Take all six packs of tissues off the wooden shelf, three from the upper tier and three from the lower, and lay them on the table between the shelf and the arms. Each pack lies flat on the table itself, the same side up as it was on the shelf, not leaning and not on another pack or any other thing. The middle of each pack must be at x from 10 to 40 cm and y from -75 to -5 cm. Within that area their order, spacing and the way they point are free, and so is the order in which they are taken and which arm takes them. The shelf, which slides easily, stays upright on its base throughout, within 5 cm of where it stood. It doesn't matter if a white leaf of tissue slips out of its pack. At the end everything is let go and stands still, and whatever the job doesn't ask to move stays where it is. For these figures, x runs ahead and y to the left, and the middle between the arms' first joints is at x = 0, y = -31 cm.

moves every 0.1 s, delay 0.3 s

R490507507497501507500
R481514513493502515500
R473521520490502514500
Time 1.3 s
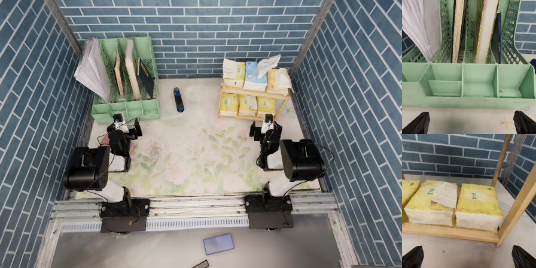C560 R581716393514524596599488489093 L416712390487521597599498513093

R471524523488502511500
R479524518488503506500
R484523517488503504500
R488520517490503503500
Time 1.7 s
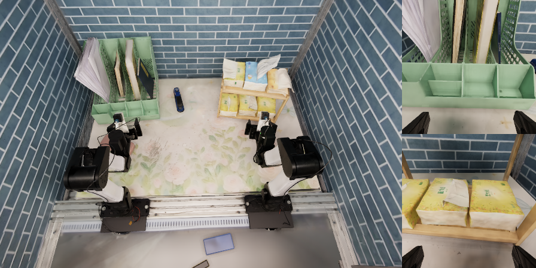C560 R573720398509532594600497491093 L416712390487521597599498513093

R488518517491503502500
R489516515492502502500
R493511510494502502500
R497508510496502501500
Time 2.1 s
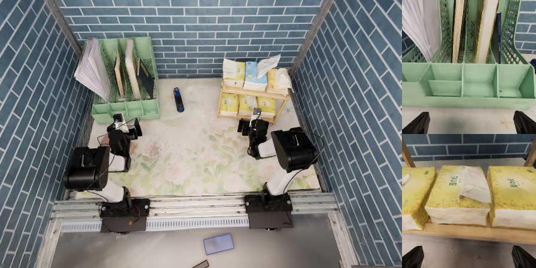C560 R567727404509542590600498491093 L416712390487521597599498513093

R500506510498502501500
R501505512
R501502512
R501501513
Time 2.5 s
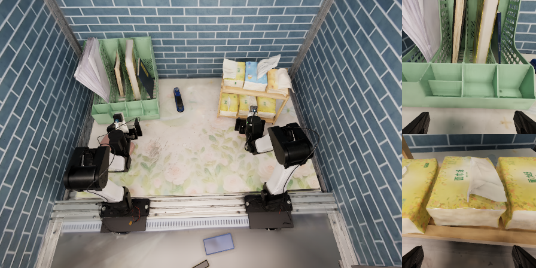C560 R565730406508547588600498491093 L416712390487521597599498513093

R501500513
R501501512
R502500509
R502500507
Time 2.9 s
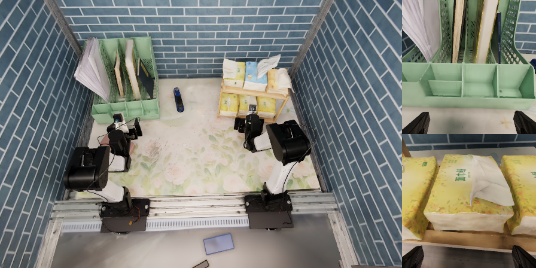C560 R565731409509547588600498491093 L416712390487521597599498513093

R501499505
R501500505
R501500505
R501500505
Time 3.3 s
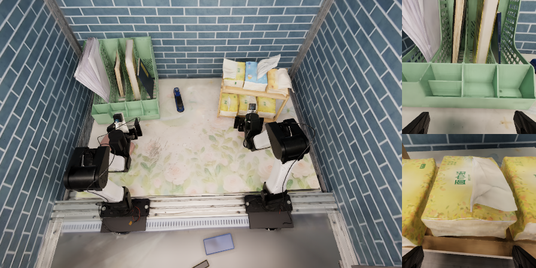C560 R565731410509547588600498491093 L416712390487521597599498513093

R501499504
hold
hold
hold
hold
